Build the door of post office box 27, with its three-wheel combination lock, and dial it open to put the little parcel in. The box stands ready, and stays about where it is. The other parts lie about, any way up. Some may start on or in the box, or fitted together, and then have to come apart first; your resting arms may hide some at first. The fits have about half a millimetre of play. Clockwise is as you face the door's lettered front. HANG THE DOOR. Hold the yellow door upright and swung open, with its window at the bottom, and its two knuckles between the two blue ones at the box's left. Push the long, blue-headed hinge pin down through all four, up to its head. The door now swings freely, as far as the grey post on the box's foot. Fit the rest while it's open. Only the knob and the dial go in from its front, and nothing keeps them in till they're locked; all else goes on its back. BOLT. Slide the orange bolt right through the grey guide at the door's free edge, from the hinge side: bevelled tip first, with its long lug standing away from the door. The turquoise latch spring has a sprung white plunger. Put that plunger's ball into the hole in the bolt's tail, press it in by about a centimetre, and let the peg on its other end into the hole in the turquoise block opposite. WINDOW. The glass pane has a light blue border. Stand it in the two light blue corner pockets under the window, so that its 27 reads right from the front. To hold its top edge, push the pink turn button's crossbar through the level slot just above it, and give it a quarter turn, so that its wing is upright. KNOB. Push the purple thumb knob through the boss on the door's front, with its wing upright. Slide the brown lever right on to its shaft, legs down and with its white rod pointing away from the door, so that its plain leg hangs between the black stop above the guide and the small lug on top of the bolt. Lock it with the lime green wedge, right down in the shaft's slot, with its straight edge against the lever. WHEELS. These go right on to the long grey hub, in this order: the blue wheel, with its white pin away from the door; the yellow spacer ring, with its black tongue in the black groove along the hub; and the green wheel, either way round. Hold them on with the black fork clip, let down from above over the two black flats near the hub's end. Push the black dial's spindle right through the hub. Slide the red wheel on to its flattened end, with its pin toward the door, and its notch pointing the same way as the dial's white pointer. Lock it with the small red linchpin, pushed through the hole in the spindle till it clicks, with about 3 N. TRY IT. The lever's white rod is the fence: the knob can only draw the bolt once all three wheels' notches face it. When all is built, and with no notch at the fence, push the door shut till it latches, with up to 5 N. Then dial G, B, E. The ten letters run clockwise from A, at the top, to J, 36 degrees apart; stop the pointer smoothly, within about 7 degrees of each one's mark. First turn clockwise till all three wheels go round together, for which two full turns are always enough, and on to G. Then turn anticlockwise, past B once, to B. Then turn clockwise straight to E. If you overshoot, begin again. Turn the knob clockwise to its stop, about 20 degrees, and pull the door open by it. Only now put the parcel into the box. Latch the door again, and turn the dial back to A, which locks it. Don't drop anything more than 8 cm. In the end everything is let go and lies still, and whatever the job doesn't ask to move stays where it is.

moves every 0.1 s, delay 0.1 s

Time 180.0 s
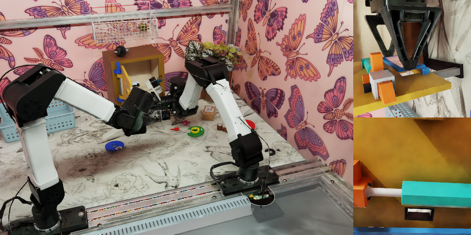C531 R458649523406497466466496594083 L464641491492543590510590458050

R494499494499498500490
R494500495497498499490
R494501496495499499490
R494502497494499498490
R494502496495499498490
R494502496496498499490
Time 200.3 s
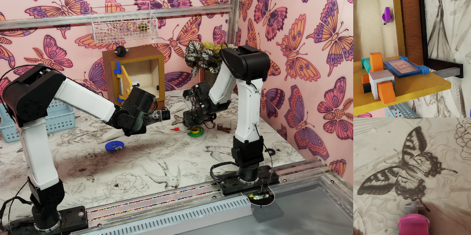C531 R511673532463569563587502549034 L464641491492543590510590458050

R498506503
R498506502
R499504501
R499505501
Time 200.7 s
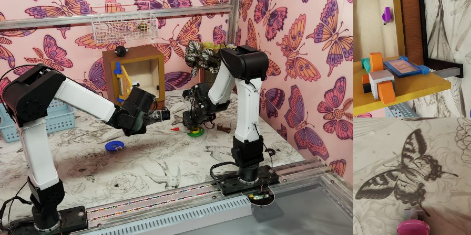C531 R511673533463568563587501549034 L464641491492543590510590458050

R499505501
R499505501
R500504500499501499465
R500503500500501499465
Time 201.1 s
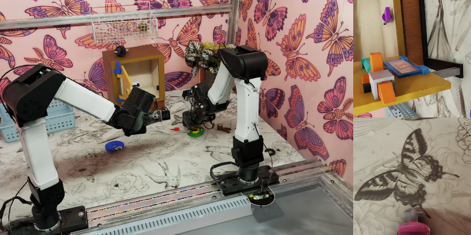C531 R511674533464569563587501549020 L464641491492543590510590458050

R500501500500500499481
R501501499500500499481
R501501499499500500481
R501501499
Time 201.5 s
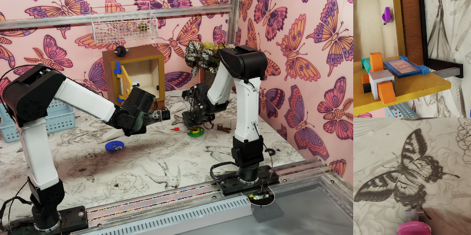C531 R511674533464569563587501549020 L464641491492543590510590458050

R501502499
R501502499
R501501499
R500501499
R500501499
R500501499
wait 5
R501501499
R501501499
R500501499
R500501498
R500501498
hold
hold
hold
R501501499
hold
hold
hold
hold
R501497499 L500499501501499499500
R500493499 L501499501501497497500
R499486499500498500490 L502497502502494494500
R497479500501496501490 L503496504503491492500
R490472502503491503490 L505493505505488488500
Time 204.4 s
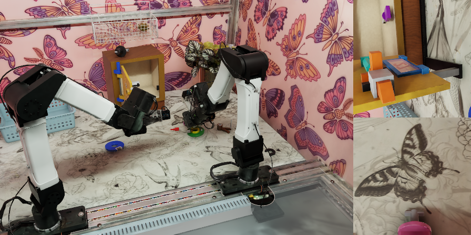C531 R511674532465571561587501549020 L464641491491542590513590459050

R482466504505486506490 L505490507506485485500
R475466505507481509490 L504488506507483483500
R471469504507477510490 L504488506507482482500
R468472502508475511490 L503490506507481482500
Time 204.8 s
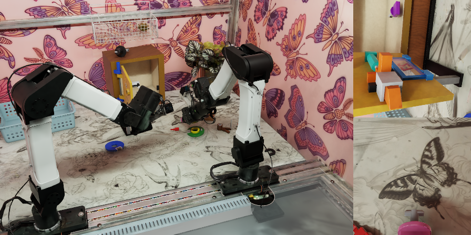C531 R508669531456570556581505558020 L466639493485540591530589466050

R466472501509473511490 L502491505507481482500
R466473501509472512490 L501492505507480483500
R466475501509471512490 L500492504507480483500
R466476500508471512490 L500493503506482485500
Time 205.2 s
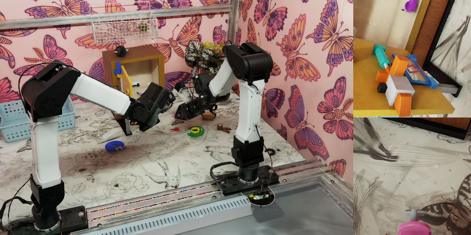C531 R499663531435562545563510577020 L469637496476537590553583480050

R466476498508471512490 L498494501505484487500
R466476496508471512490 L497496500504488491500
R468477495508471512490 L496497499503490494500
R470478494508471512490 L497498499502493498500
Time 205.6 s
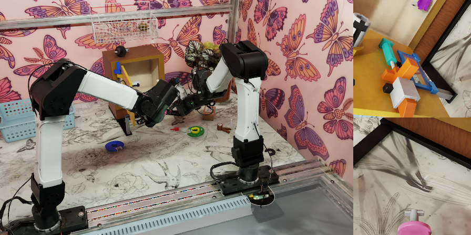C531 R491659530422554531544512589020 L470635496471537588564576489050

R471478494507471512490 L497498499502495500500
R470478492507470513490 L498498499501497501500
R470479490507470513490 L498498499501498502500
R470480488506470513490 L498498500
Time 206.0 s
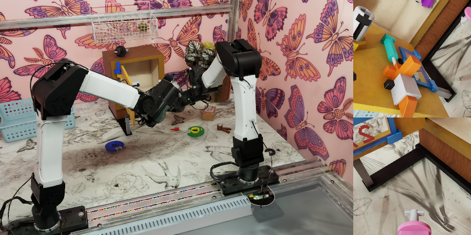C531 R483654531412545513520510598020 L469635496469537587566575492050

R472481487505470512490 L499498500
R472481486505470512490
R473482484505471512490
R478485483503474512490
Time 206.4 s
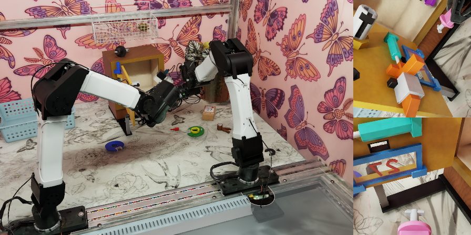C531 R475649531407537492494505600020 L469635496467536587565576493050

R482487483502477511490
R488490485500482509490
R491491487500486508490
R495494489499490506490
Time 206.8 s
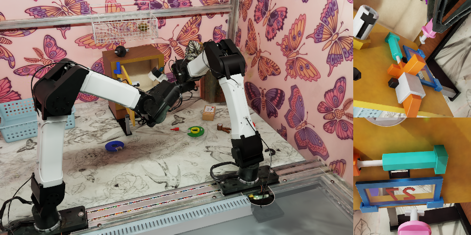C531 R469646529408531474474501596020 L469635496467536587565576494050

R497495491499493505490
R495496492499495505490
R493496493499496505490
R490496493499497504490
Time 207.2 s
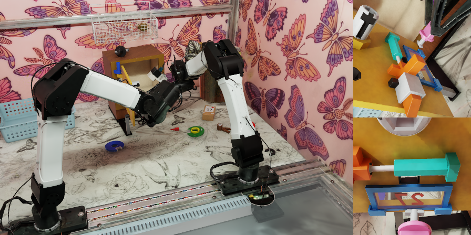C531 R469646528409530472470501596020 L469635496467536587565576494050

R489497493499497504490
R488498494499497504490
R491498495499498504490
R492499496499498503490
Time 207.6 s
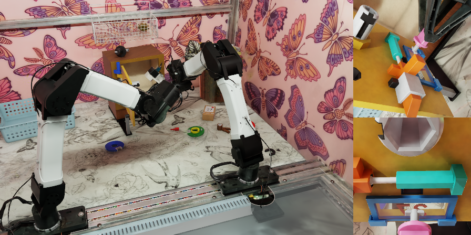C531 R466645526409529470469501595020 L469635496467536587565576494050

R492500495499498503490
R493499496500498503490
R494500497500498503490
R497500497500499503490
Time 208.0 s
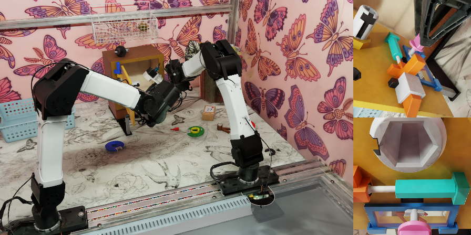C531 R464645526409528470469501595020 L469635496467536587565576494050

R498501498
R498500497
R498498498501498503490
R498498498500498502490
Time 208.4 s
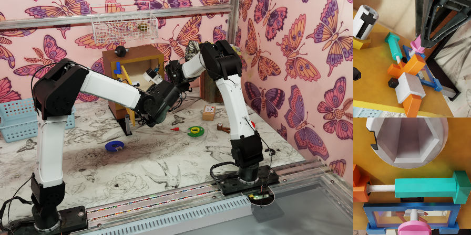C531 R464645526409528470469501595020 L469635496467536587565576494050

R498498497
R499499498
hold
hold
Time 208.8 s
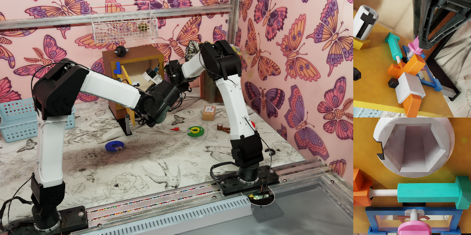C531 R464645525409527469468501595020 L469635496467536587565576494050

hold
hold
hold
R500498501
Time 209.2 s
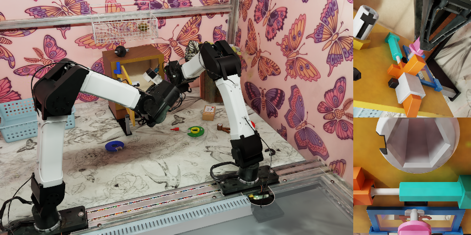C531 R464645525409526468468501595020 L469635496467536587565576494050

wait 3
R499499500
R498498500
R498497500
R497497499
R497497499
R497497499
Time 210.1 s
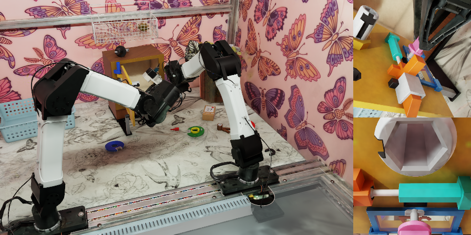C531 R463645525409526468468502595020 L469635496467536587565576494050

R498497500
R498497500
R497497500
R497497500
R497497500
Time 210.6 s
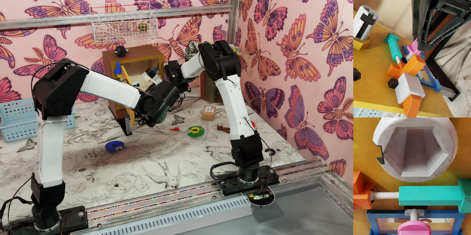C531 R463645525409526468467502595020 L469635496467536587565576494050

R497498500
R496498500501500500490
R496498499
R496498499
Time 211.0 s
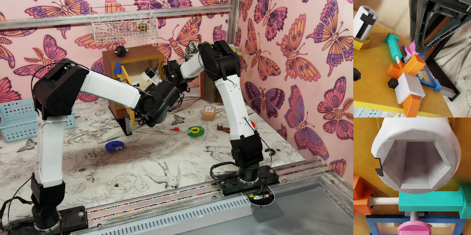C531 R462645524409526468467502594020 L469635496467536587565576494050

R496499500
R497499500
R497499500
R497499500
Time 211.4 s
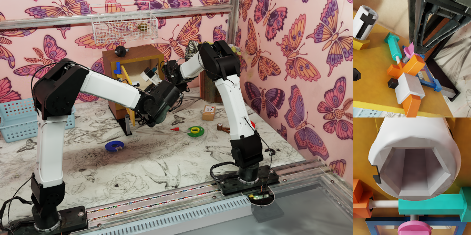C531 R462644524409526468467502594020 L469635496467536587565576494050

R497499500
R498499500
hold
hold
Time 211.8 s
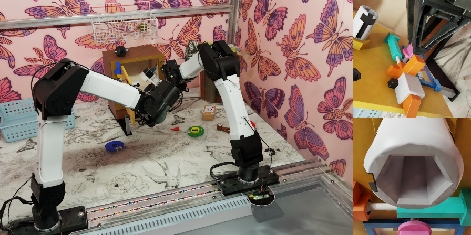C531 R461644524409526468467501594020 L469635496467536587565576494050

hold
hold
R499499500500499499490
R496500499
R494500498
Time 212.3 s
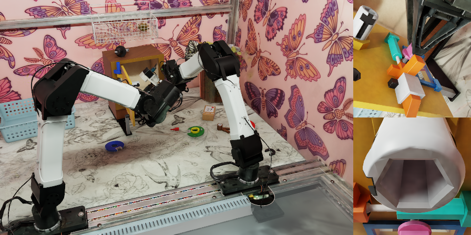C531 R461644524409528468467502594020 L469635496467536587565576494050

R493501498
R494501499
R496500499
R497500500
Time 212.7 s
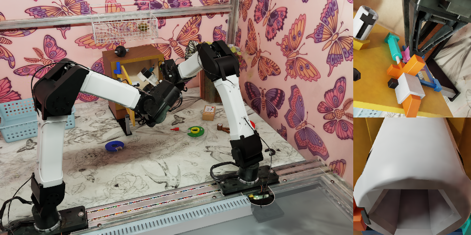C531 R459644523410528468467501594020 L469635496467536587565576494050

R498501501
R498500501
R498500501
hold
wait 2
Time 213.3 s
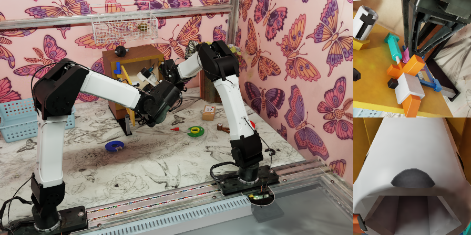C531 R459644524410528468467502594020 L469635496467536587565576494050

hold
hold
hold
R499500500502500500490 L498501500500500498491
R500501500504500500490 L495502499500500496491
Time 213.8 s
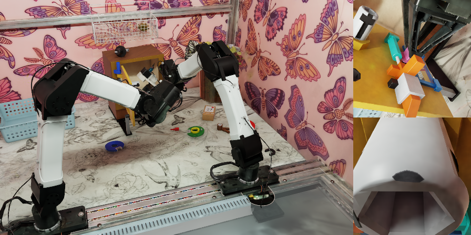C531 R459644524410528467467502594020 L469635496467536587565576493048

R500501499508501502490 L491504497501500491495
R500501500513502503490 L486506493501500487500
R500501499519502505490 L481504489503500481500
R501500499523503505490 L478498489505500476500
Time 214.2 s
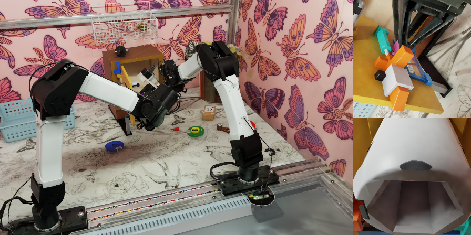C531 R459645524408526469467494594020 L467640494471540587569572491042

R501500499527503506490 L478496489506500472500
R501500499528503506490 L480497490507500470500
R501500499529503506490 L482499490507500470500
R501500499529503507490 L483501490506501470500
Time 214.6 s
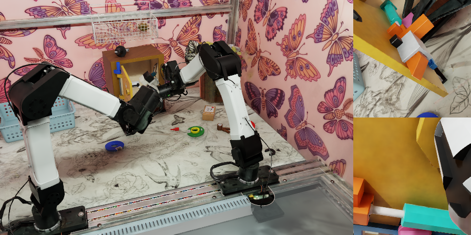C531 R459645524406525475469473591020 L460641490478542588582556493042

R500500499529503507490 L483500490506501470500
R501500499528503507490 L483499490507501469500
R501500499521503504490 L491496494506501476500
R501500499519503503490 L493496495506502478500
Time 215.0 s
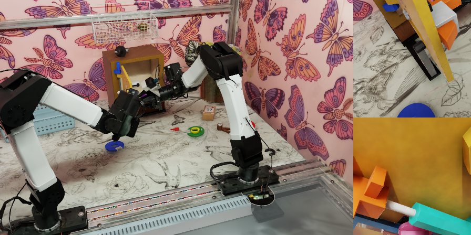C531 R459645524404522482473448581020 L453644486489543589594534495042

R501500498518503503490 L494496495505502480500
R501500498518503503490 L489499493504501481500
R501500498514504502490 L493496495504501485500
R501500498514504502490 L496495496504501487500
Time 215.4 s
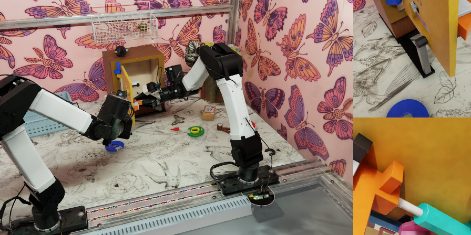C531 R459645525403520485476435572020 L450645485496542590598519495042

R501500498514504502490 L496496496504501488500
R501500498515503502490 L492498495503500488500
R501500498514503502490 L492497496503500489500
R501500498517503504490 L493496496503500489500
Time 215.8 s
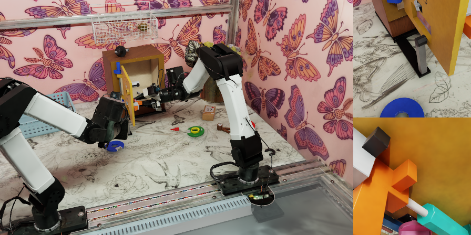C531 R459645525402518488479426563020 L449645483501541591599510495042

R501500497521503505490 L494497496503501490500
R501500497525503507490 L495497496503501492500
R501500498527503508490 L497497497503501494500
R501500498528502509490 L499496498503500495500
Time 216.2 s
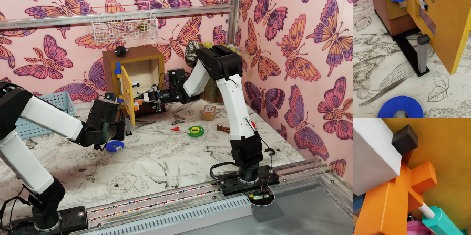C531 R459645525401514492484414549020 L447646483504540591600504495042

R501500498528502509490 L498495499502500496500
R501500498528502509490 L498496499502500497500
R501500498528502509490 L498496499502500497500
R501500498526502508490 L497497499
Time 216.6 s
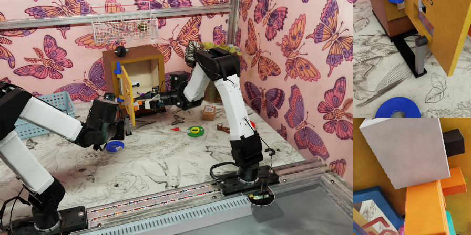C531 R458645525400507495492403523020 L448645483505539592600501494042

R501500497524502508490 L498498499
R502500497519502506490
R502500497515502505490
R502500497510502503490
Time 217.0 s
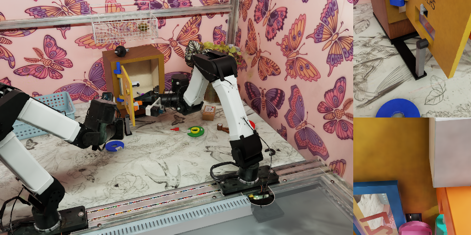C531 R458645525400501495498400506020 L447644482505538592600500494042

R502500497506502502490
R502500497504502501490
R501500497503502500490
R501500497503502500490
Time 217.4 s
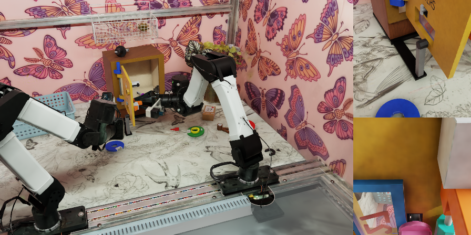C531 R458645525400500496500400501020 L447644482505538592600499494042

R501500498
R501500498
hold
hold
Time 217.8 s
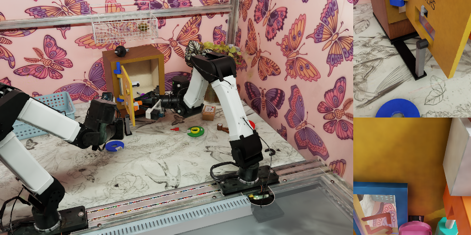C531 R459645525400499497501400498020 L447644482505538592600499494042

hold
hold
hold
hold
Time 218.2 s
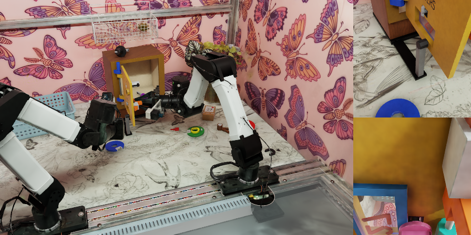C531 R459645525400500497500400498020 L447644482505538592600499494042

hold
hold
hold
R501500499
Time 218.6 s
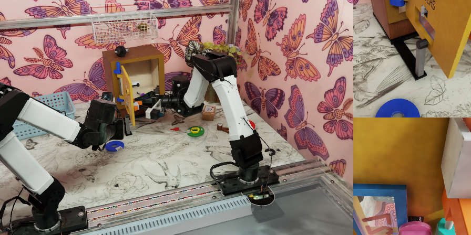C531 R459645525400500497500400499020 L447644482505538592600499494042

R502500498
R502500498
hold
R501500500500501501514
R501500501500501501507
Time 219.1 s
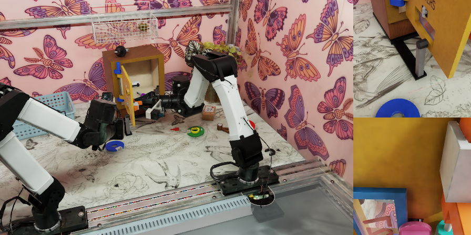C531 R459645524400501497499400499020 L447644482505538592600499494042

R501500501500500501505
R501499503
R502499504
R501500504
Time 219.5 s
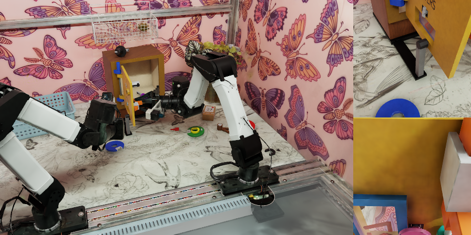C531 R459645523400500496500400499026 L447644482505538592600499494042

R501500503
hold
hold
R502500502
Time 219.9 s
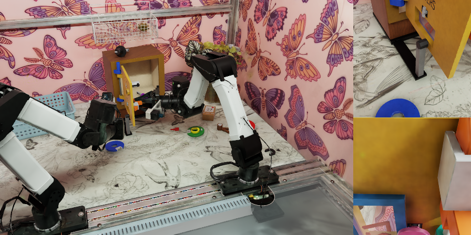C531 R459645523400500496500400500026 L447644482505538592600499494042

R504501503
R510501503
R515502503499501499500
R521504504496503499515
R525504504494504500515
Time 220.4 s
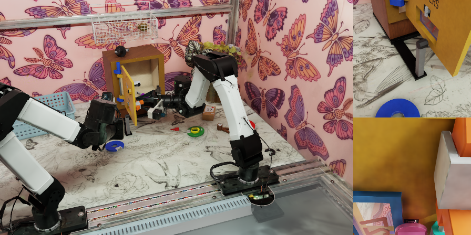C531 R461645524400499497501400499029 L447644482505538592600499494042

R524501506491506501514
R521497508488508502506
R517496510484511503500
R513496512480514504500
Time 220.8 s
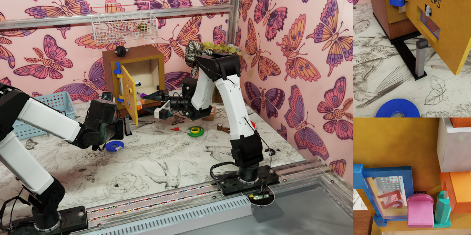C531 R468647526400499502501400508045 L447644482505538592600499494042

R511496515478516505500
R511495518477518505500
R510496519477518505500
R509497518476518505500
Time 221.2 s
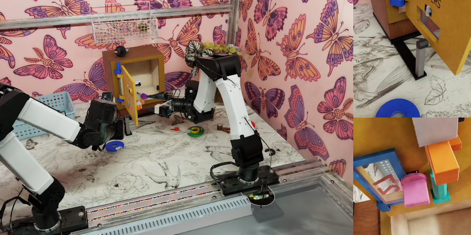C531 R471647528401497515507404527045 L447644482505538592600499494042

R508495518477518505500
R508495518477519505500
R508495518477519505500
R507499517475518504500
